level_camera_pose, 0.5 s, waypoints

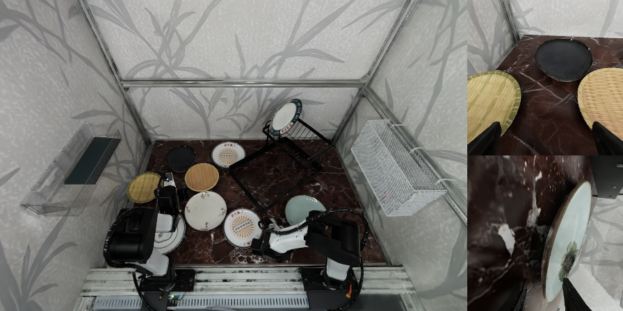R 262 867 292, 57 54 61, 33 -84 43, 37. L -290 814 486, -25 39 89, 97 6 25, 95. Camera 897, 0 77 64, 100 0 0
R566717323557554561533416543037 L427704371475539589597506525095

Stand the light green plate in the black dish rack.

R570718328556557560537418543037 L427703371
